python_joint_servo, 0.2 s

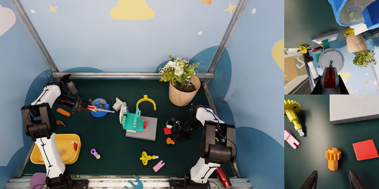R joints -9 98 60 -66 -30 -89, 247 -262 65, -13 53 -84, 95 -17 -25, 56. L joints 12 125 104 -90 58 -48, 385 240 152, -2 -87 -50, 95 -18 27, 22. Camera -117 -63 898, 63 0 -77, 0 -100 0
right.servo_j([-0.153, 1.715, 1.050, -1.154, -0.525, -1.557])
right.gripper.move(0.056)
left.servo_j([0.203, 2.186, 1.822, -1.568, 1.018, -0.837])
left.gripper.move(0.022)

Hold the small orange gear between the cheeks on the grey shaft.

right.servo_j([-0.115, 1.724, 0.991, -1.063, -0.535, -1.514])
left.gripper.move(0.000)
